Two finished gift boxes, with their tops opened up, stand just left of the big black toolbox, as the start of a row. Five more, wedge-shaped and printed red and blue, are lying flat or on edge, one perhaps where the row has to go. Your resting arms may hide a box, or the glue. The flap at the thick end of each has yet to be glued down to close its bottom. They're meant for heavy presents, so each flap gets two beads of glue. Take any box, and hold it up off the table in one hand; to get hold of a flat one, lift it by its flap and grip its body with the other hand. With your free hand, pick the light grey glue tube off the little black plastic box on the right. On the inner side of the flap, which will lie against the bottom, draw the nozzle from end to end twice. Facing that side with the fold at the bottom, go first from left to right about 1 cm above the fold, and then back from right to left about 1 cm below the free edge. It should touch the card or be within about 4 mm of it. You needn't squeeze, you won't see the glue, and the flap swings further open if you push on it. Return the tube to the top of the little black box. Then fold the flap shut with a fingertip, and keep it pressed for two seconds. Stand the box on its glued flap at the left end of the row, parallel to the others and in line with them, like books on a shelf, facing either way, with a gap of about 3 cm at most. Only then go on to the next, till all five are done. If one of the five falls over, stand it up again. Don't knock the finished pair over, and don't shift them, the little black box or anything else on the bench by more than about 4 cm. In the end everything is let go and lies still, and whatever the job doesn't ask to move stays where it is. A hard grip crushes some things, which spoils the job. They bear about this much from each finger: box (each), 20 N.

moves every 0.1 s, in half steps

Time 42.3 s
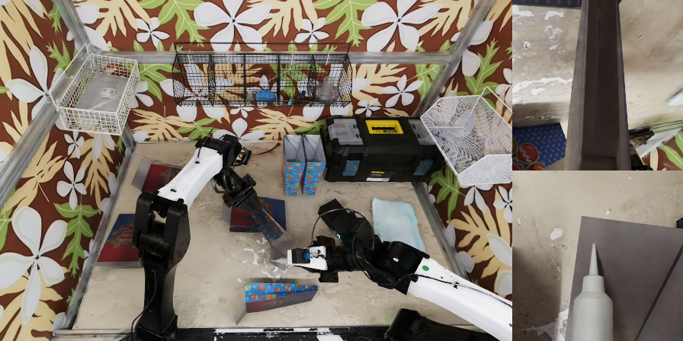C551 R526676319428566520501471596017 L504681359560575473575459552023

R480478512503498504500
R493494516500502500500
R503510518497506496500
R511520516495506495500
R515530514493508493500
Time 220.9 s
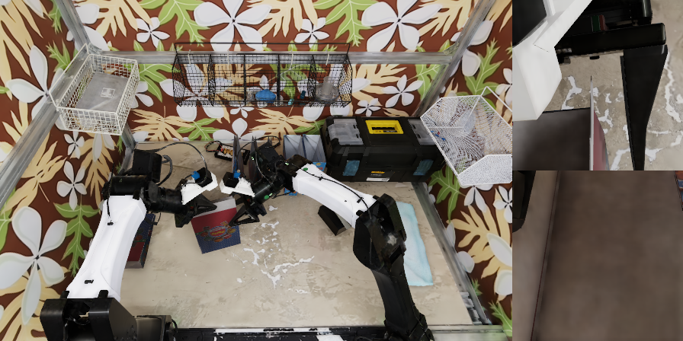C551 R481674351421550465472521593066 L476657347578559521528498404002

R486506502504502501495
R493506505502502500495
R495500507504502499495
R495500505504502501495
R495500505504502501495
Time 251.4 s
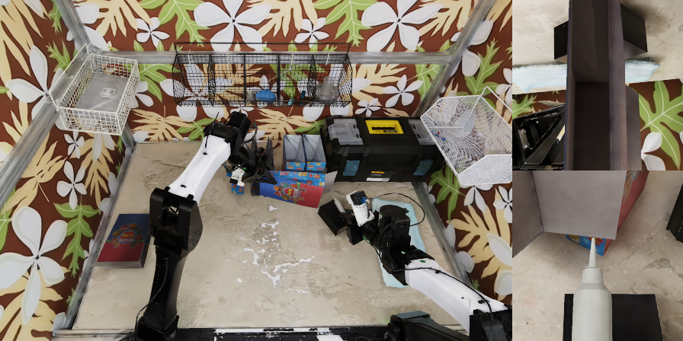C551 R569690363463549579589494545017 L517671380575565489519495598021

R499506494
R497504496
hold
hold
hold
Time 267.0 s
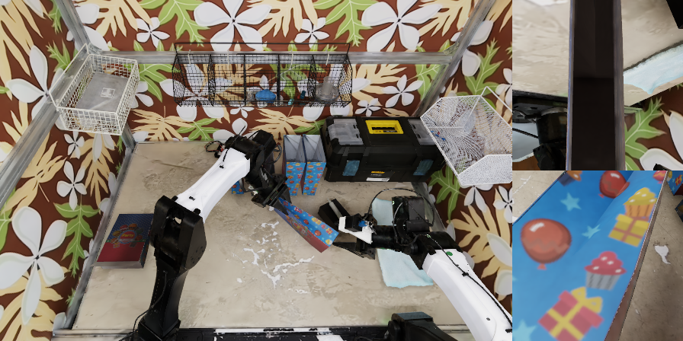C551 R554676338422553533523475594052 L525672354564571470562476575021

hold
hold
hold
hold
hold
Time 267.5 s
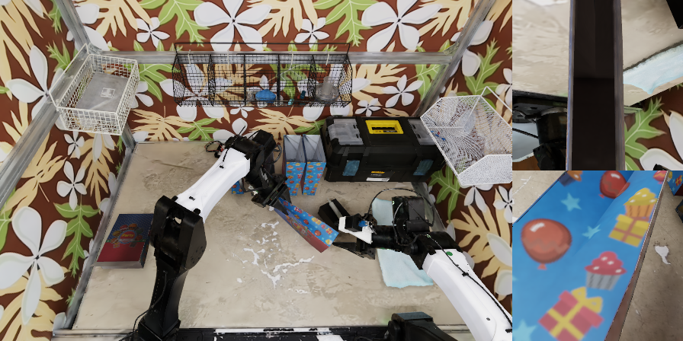C551 R554676338422553533523475594052 L525672354564571470562476575021

hold
hold
hold
hold
hold
R513514496
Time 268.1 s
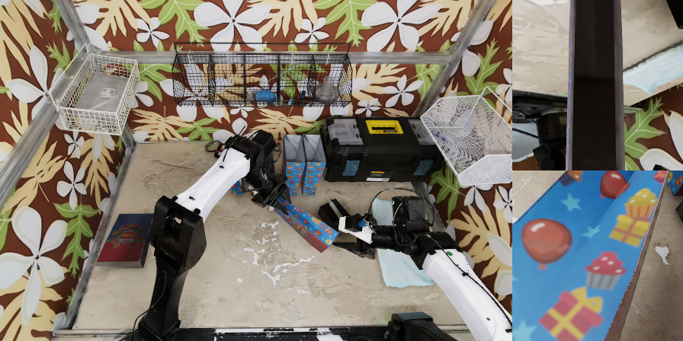C551 R554676338422553533523475594052 L525672354564571470562476575021

R527530489
R551530477
R573526465
R575518456497500494500 L491504508
R556516441496498501500 L482504511505498505500
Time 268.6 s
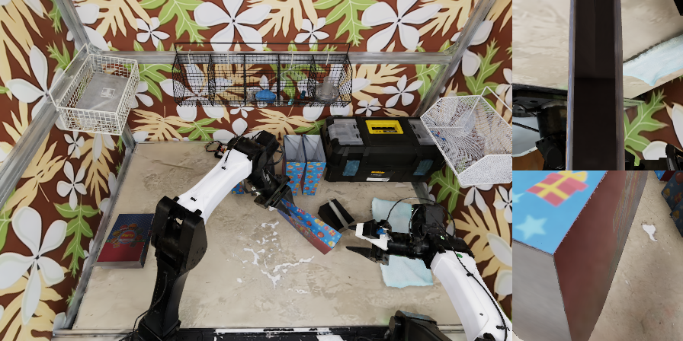C551 R565679336421549538526472592052 L527671353565570468563475573021

R537512434497496507500 L474502515510500508500
R502508443498498511500 L448496530523502514500
R471512452494498513500 L425490544538502518500
R465512462492498510500 L430488539535502516500
R472510481491504508500 L421482536538504520500
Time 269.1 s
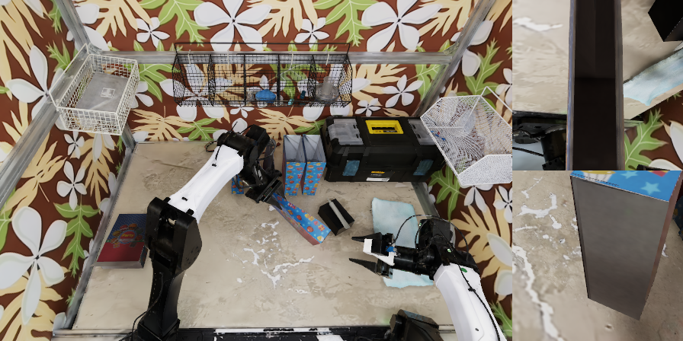C551 R564679329417541538526468591052 L520669358562575478564468570021

R479510494489510508500 L415488534539508524500
R483516495487510506500 L424498528533506525500
R484514499489512504500 L415496534537506526500
R483512505489512504500 L407492535539508527500
R485516505488512502500 L414496530533508527500
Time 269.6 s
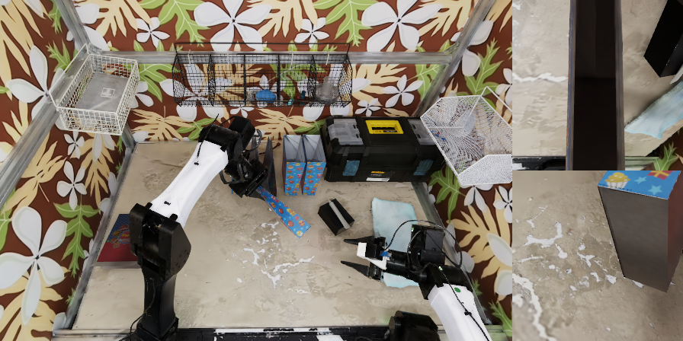C551 R558678326414535537527468591052 L508665363554584493569460560021

R486518511488514500500 L408498531534508529500
R487518517489518498500 L404502529534508530500
R491522518489520496500 L409502526532508529500
R488520523491522497500 L404496529534508530500
R483518528493524497500 L401492536536508530500
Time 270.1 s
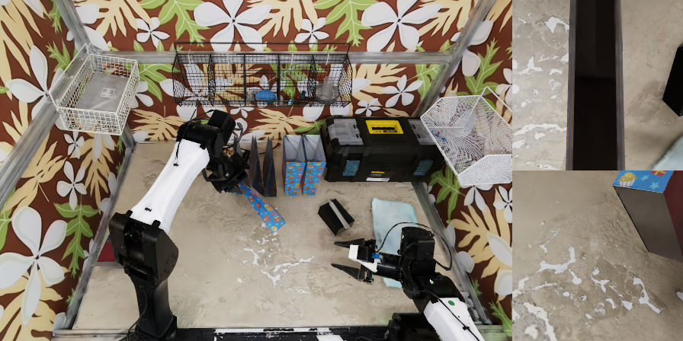C551 R551678325412531535526471592052 L493662366544589507576459551021

R483518528495524497500 L409496535534508530500
R479514532498528498500 L405496537534508532500
R475512539500530500500 L403496540537510534500
R476512539500530500500 L411496538534510530500
R474508545500532502500 L406494543536510532500
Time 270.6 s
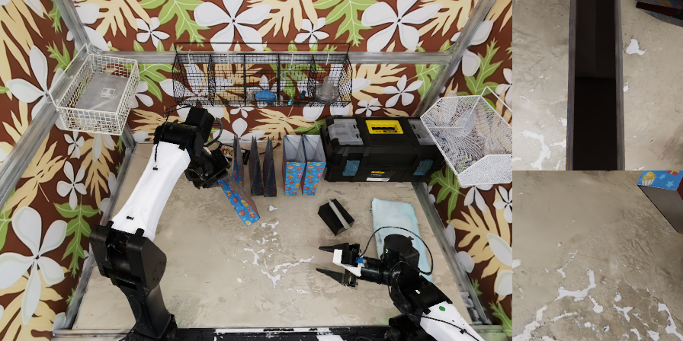C551 R541680323410529533526473593052 L479660370534592522582460540021

R468506550503534504500 L403492548539512536500
R474506549503532504500 L416494543534510532500
R469504552505536505500 L413494550535512536500
R463496553509536506500 L411494557540514540500
R472494550509534504500 L426496550533510535500
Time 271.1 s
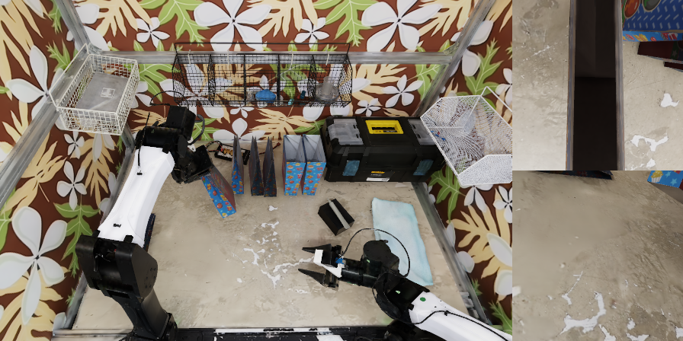C551 R530683323410527533527476593052 L465659376523590536590466528021

R469492554510534508500 L427498558535512536500
R461488556512536510500 L431498569538514540500
R442486551513534514500 L440510584541516546500
R432484553513534514500 L452518596541516547500
R456466563515536516500 L466510581534512541500
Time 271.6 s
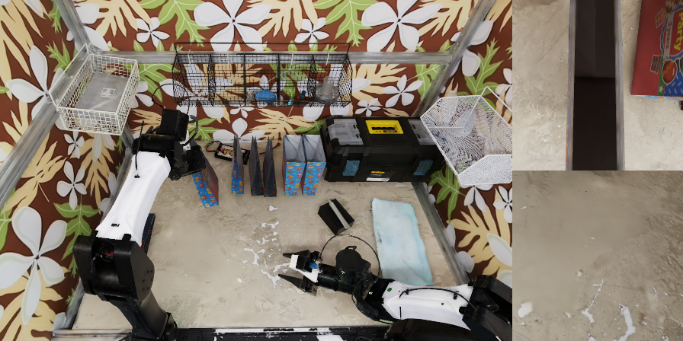C551 R517690323411529535530478593052 L458661385512586550597479514021

R455444567520536523500 L489516583531512535500
R454448563518534523500 L508530588526512534500
R445468555513532518500 L525552593520512535500
R437472554511532518500 L534568589516510532500
R431470555512534520500 L533570581513506528500
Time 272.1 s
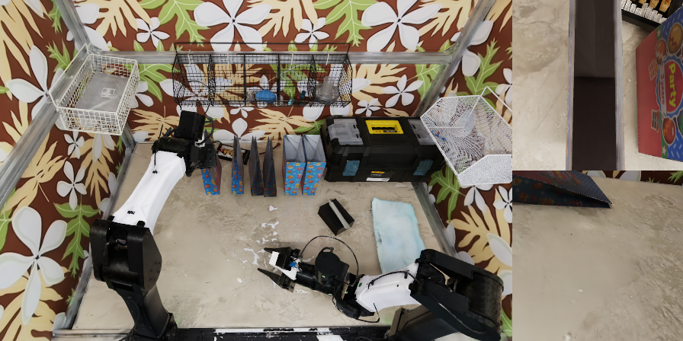C551 R503687326411519541536476590052 L464667397506581559600491502021

R445472555511532518500 L520554566512500522500
R446476552509532519500 L514550554511496518500
R444478553509532519500 L510552545511494514500
R448482548507530515500 L505550538508494513500
R445486546507530515500 L500552533506494511500
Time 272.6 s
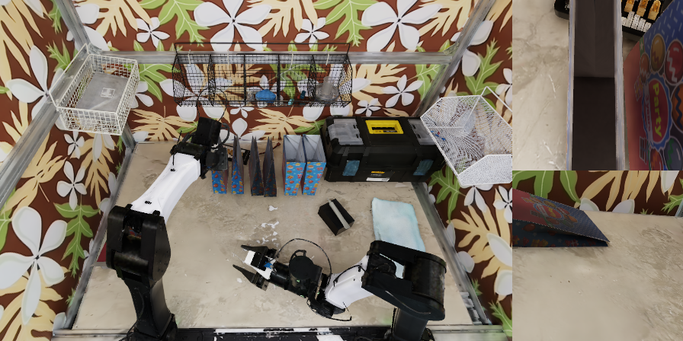C551 R488686327411509544541476588052 L470675402504579561600496499021

R452488547505532515500 L495546527506494511500
R451494545504530513500 L492540524506492509500
R475498543503528508500 L490534524506492509500
R483496544503528508500 L490532524504492509500
R487496543501528508500 L490532522504492509500
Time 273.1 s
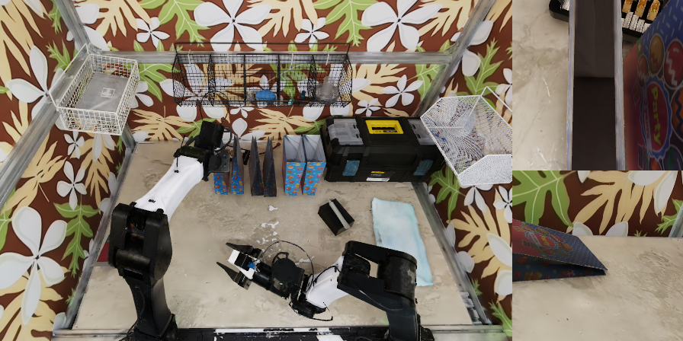C551 R478685329412502548546476586052 L471677403504578562600496499021

R481500540501526508500 L489536520502494510500
R486504537501526506500 L489536518502494510500
R493504538501526504500 L489534518502494510500
R495504538501526504500 L489534518502494510500
R495504538501524504500 L489534518502494510500
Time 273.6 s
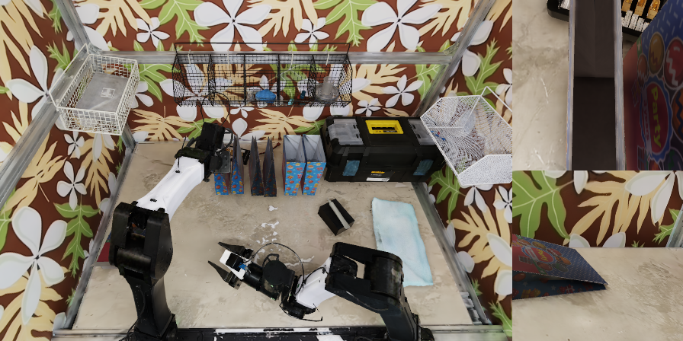C551 R473685329413499549548477585052 L471679403504578562600496499021

R495504538501524504500 L489534516502494510500
R497506537500524502500 L489536516502492510500
R502506536500524502500 L489534516502492510500
R508506535500522500500 L489530518502492510500
R512508534498522500500 L487528519502494510500
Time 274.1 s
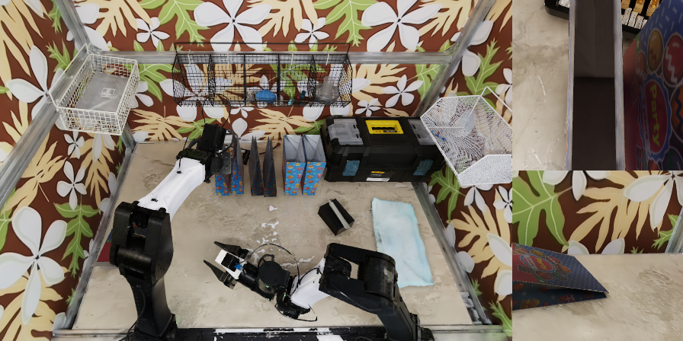C551 R470685330413497550549477584052 L471680403504578562600497499021

R512508534498522500500 L485528517502494510500
R512508534498522500500 L487526517502494510500
R512508534498522498500 L487526517504494509500
R512508532498520498500 L488524514501494508500
R513504526500516500500 L489516508501496506500
R510506521500512498500 L495502507
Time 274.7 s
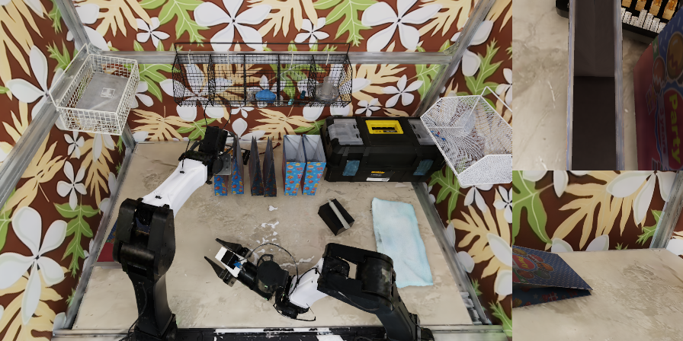C551 R471685332417497556555478581052 L470683405499578563600500501021

R508506513500508498500 L496502503
R503500508
hold
hold
hold
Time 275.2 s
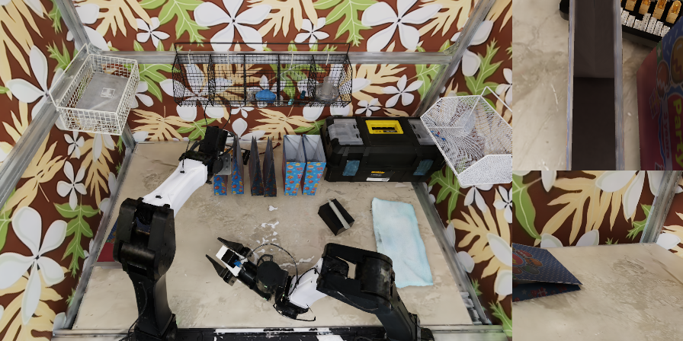C551 R472686333419497558557478579052 L470683405499577564600500502021

hold
L500504498
L500506498
L500508498
L500510498
L500512498
L500510498
L501510496
L501510496
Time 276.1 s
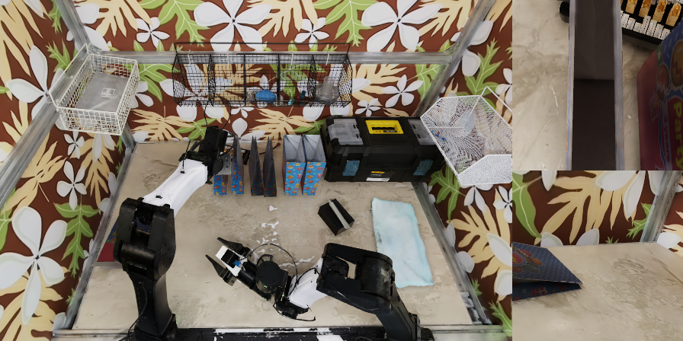C551 R472686333419498558557478579052 L470683406499577564600500502021

L501510496
L499510496
L501510496
L501510494
L501510494
R492496499500500502528 L494506491496500501540
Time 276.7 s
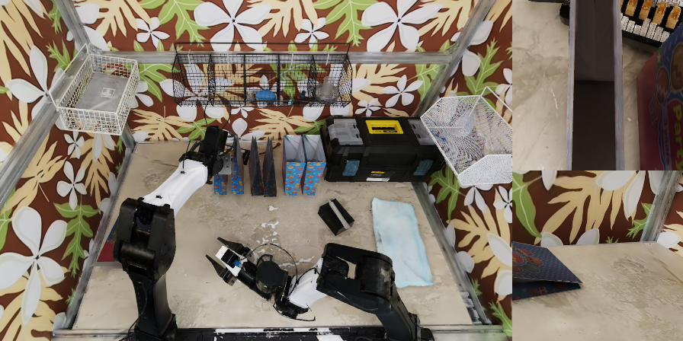C551 R471686334419498558557478579059 L470683406498576564600500502029

R482494503503500504528 L491502485496500501540
R474496505503500504514 L487476474498502500540
R472504505502500502500 L487444464502502498518
R476512504502500500500 L487414450504502497509
R478516504 L485384442509502496500
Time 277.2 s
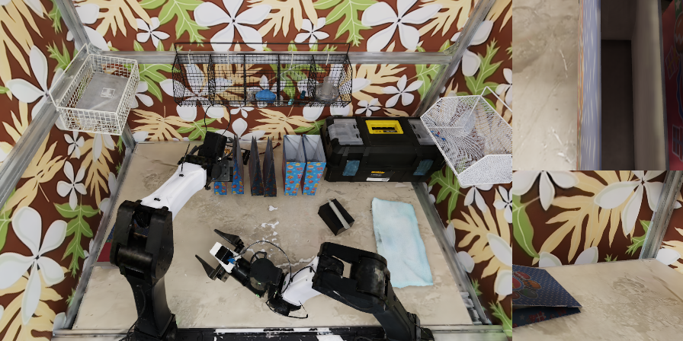C551 R467682335419493558558479579079 L468685399497580559600503502077

R484516503502502498500 L489386451511502494500
R482514503502502500500 L482404446510488490500
R478514504 L475430438506474487500
R474512503502500500500 L462446425503460483500
R472510503502500502500 L451444419505450481500
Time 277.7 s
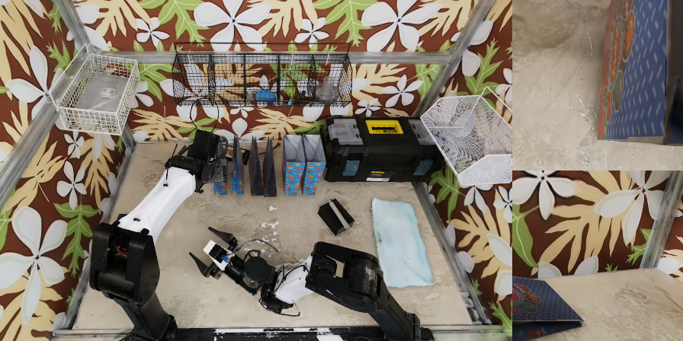C551 R462681337419490558559479578079 L464674389494580560599498513077

R474512501 L443444419508446478500
R474516501502500500500 L441448419510444478500
R481518497 L452456437509456482500
R481516497 L451462440509458484500
R479516498502502498500 L442466437509456482500
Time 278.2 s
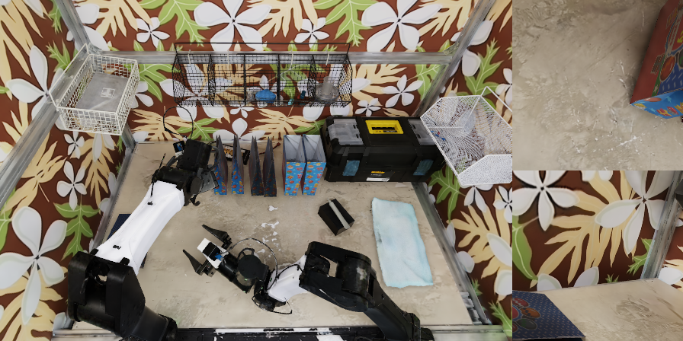C551 R458681338419487558559479578079 L456671376486580558592489537077

R479516498 L444470439507460484500
R479518498502500498500 L439466434509458484500
R481520497 L439468432509458484500
R482520499502502498500 L441474433508460486500
R480518500 L437474430508458486500
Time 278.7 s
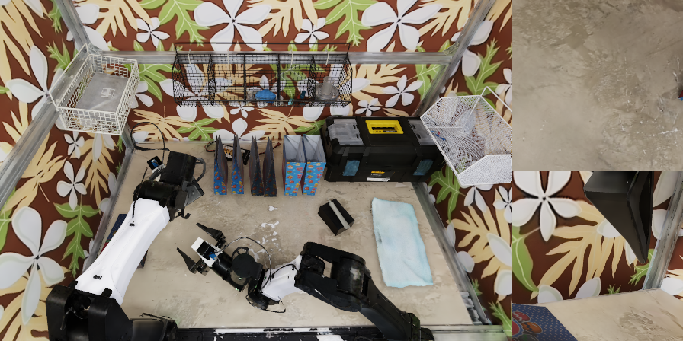C551 R454680339420485557559479578079 L446670365479581555580482557077

R479520498502502498500 L436478428508458486500
R481520497 L439482430508460486500
R481518497502502498500 L436482426508460486500
R482520499 L436482426508458486500
R482520499500502498500 L440486427506460487500
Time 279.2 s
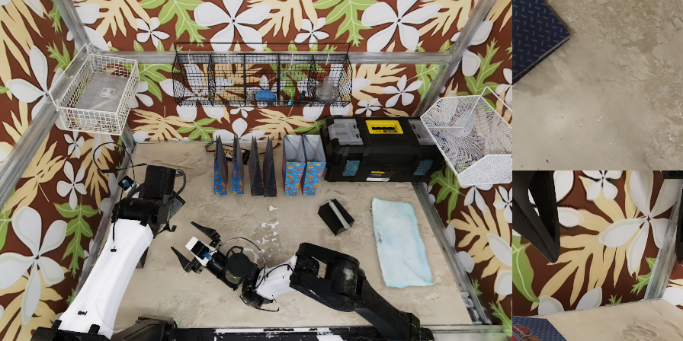C551 R451679339420482557560478577079 L434671352472582550562476574077

R480522500 L442488423505462485500
R480522500500502498500 L443490421505462485500
R480522500 L448492424505464485500
R480522500502502498500 L452492423505466483500
R479522498 L452496423505466481500
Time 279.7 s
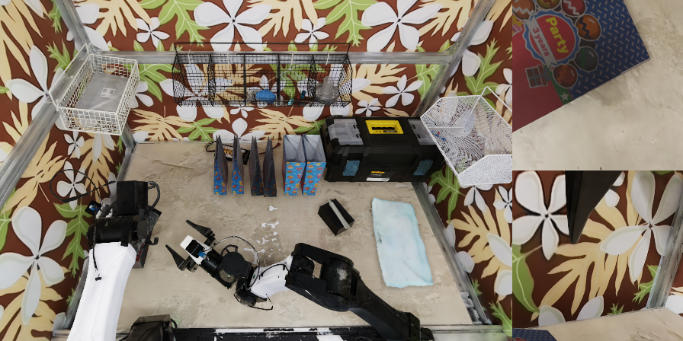C551 R447678340420480557560479577079 L422671339466583543540471587077

R481522497 L456496427505468483500
R479522498500502498500 L460496426505470483500
R479522498 L465494431505472483500
R482524499500502498500 L468494435505474483500
R487526498 L484494454504486487500
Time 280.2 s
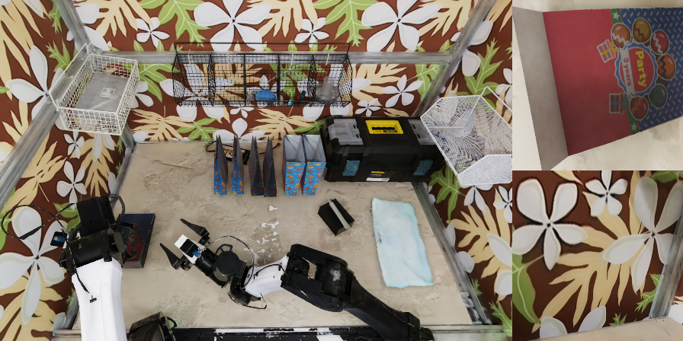C551 R443678341420477556560479577079 L410672326463586535514467594077

R489524498 L493492463504490489500
R489524498 L496492468504492491500
R487524498 L492490467505490493500
R489526496499502496500 L495488470505492495500
R491526496 L498488476505496495500
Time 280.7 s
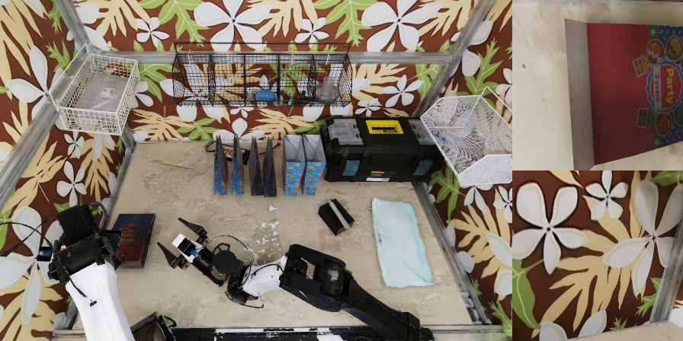C551 R442677341421477556561479577079 L407673321465588532504467594077

R491528496 L500486478506496497500
R493524495 L500486480506496497500
R491524496 L501486482506496497500
R493524495 L498486480506496497500
R493526497 L501484486
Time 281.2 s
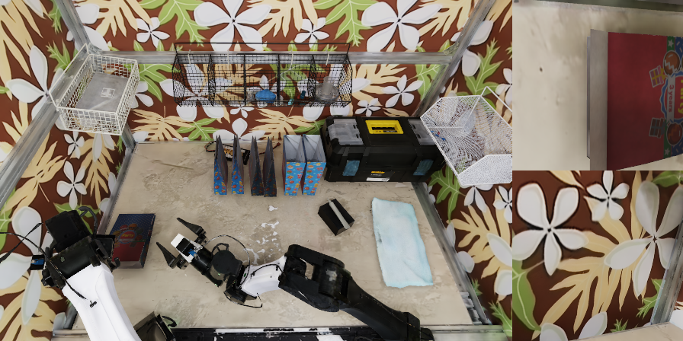C551 R441677342421476556561479577079 L404674318465589530498467594077

R495526497 L506484491
R495526495 L509484496506504501500
R495526495 L509482496506502501500
R497526494 L508482497506502501500
R497524496 L507482495
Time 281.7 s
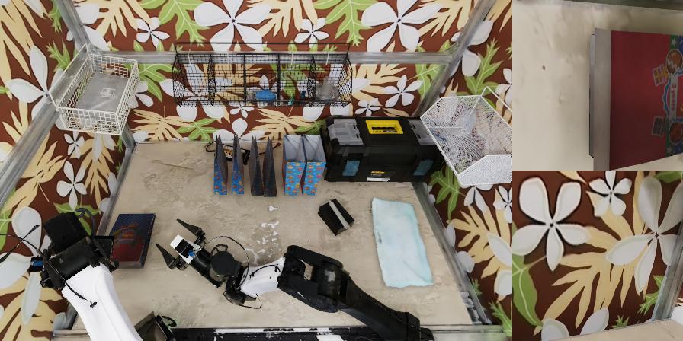C551 R441679341420478556560478577079 L405673317466589531498467594077

R500516498 L506484497
R500506502 L504486499
L500488502
L498490502
L498492502
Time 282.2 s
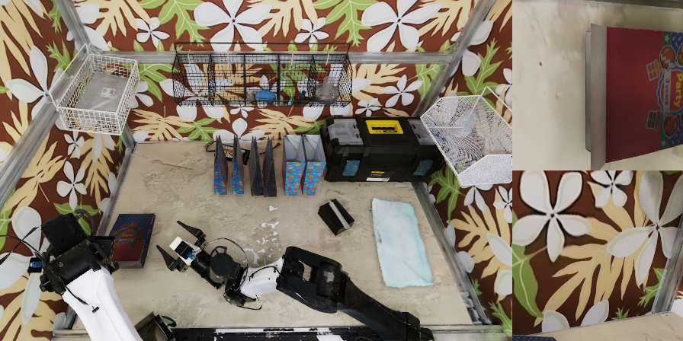C551 R440681341421479557561478576079 L406672317466588533499465594077

hold
hold
hold
L487526508504500499500
L476554514508502499500
L478554514508502499500
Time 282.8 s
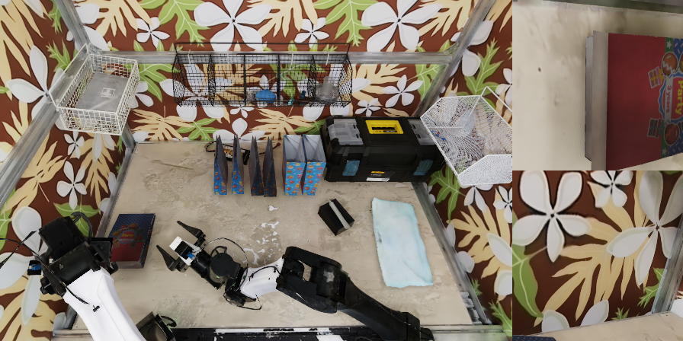C551 R440680341421479557561478576079 L404676316467588533497464593077

L476562523510504498500
L470560534516506501500
L474550527512506500500
L473558529514506499500
L466560535516506501500
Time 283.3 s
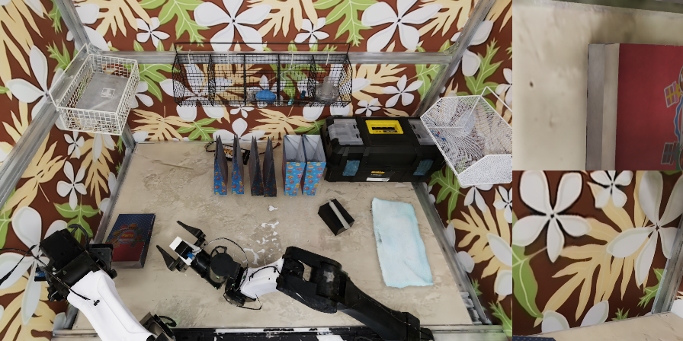C551 R440680341421479557561478576079 L400687319470587538496459591077

L472552527514506501500
L477548529513506502500
L476538535513506506500
L481532530511504504500
L485534527507502503500
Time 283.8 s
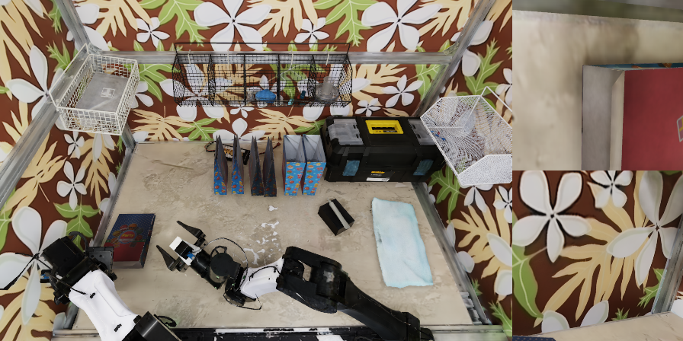C551 R440680341421479557561478576079 L396695323471586542497455589077

L487528529507502503500
L492524524
L496528523
L498526523
L498528521
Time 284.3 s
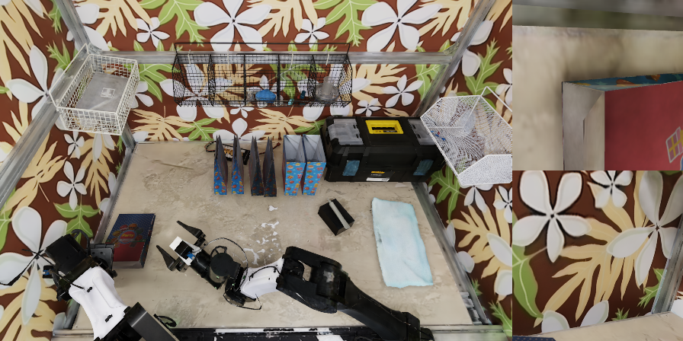C551 R440680341421479557561478576079 L394698327471585544499454589077

L499526514
L498524513
L498524513
L498526513
L498528511
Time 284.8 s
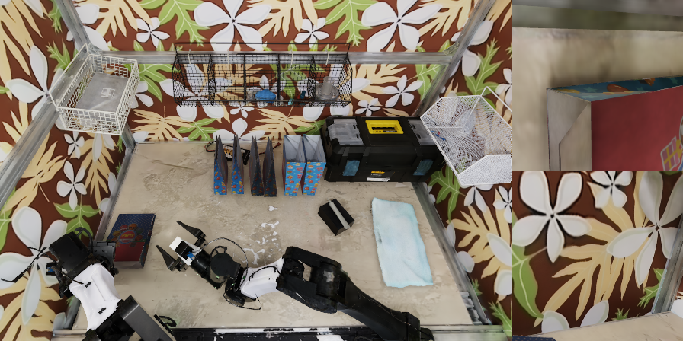C551 R440680341421479557561478576079 L394701329471584545500453588077

L499526508
L501522504
L500518500
L500516498
L502516498
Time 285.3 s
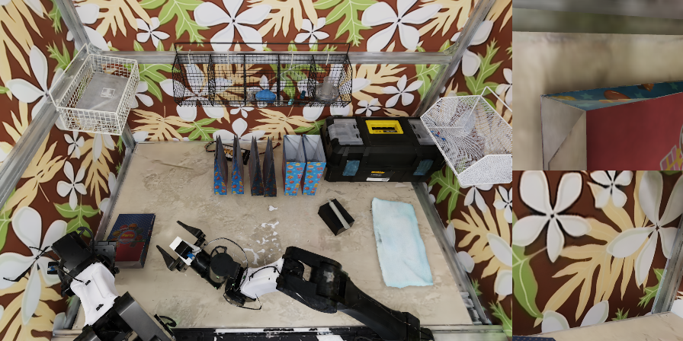C551 R440680341421479557561478576079 L394702330471584545499452588077

L504514497
L502508500
hold
hold
hold
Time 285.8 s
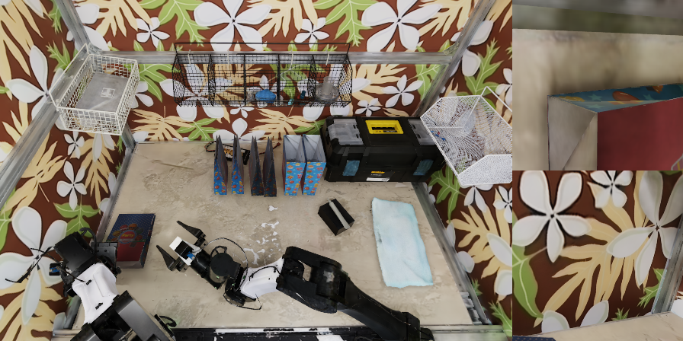C551 R440680341421479557561478576079 L394703330470584545498453588077

hold
hold
L502502500500500500460
L502502500500500500460
L502500500500500500460
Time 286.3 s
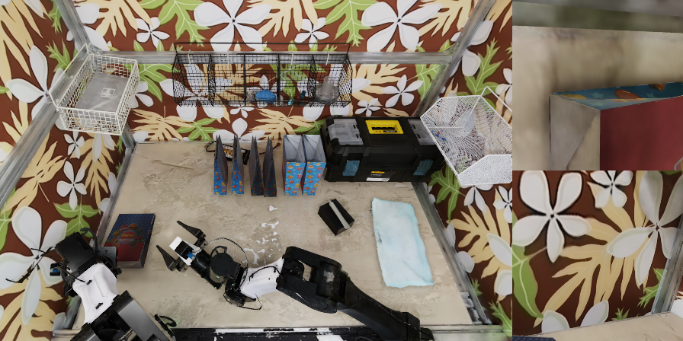C551 R440680341421479557561478576079 L394704330470585545498453588033

L500498500500500500467
L498498500500500500477
L498498500500500500495
hold
hold
